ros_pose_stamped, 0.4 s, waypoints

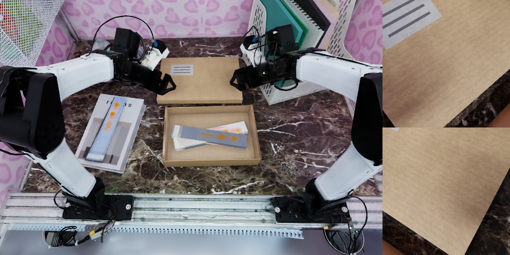R 395 -140 119, 45 44 -78, 48 -85 -20, 89. L 391 131 113, 38 -50 -78, -60 -77 20, 89. Camera -119 1 713, 49 5 -87, 2 -100 -4
right_pose: {position: {x: 0.3948, y: -0.1397, z: 0.1188}, orientation: {x: -0.919, y: -0.207, z: -0.285, w: 0.175}}
right_gripper: {position: 0.0890}
left_pose: {position: {x: 0.3909, y: 0.1313, z: 0.1129}, orientation: {x: 0.902, y: -0.277, z: 0.271, w: 0.192}}
left_gripper: {position: 0.0890}

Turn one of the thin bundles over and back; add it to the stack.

right_pose: {position: {x: 0.2977, y: -0.1547, z: 0.1485}, orientation: {x: -0.864, y: -0.370, z: -0.298, w: 0.164}}
left_pose: {position: {x: 0.3107, y: 0.0773, z: 0.1502}, orientation: {x: 0.782, y: -0.534, z: 0.225, w: 0.231}}
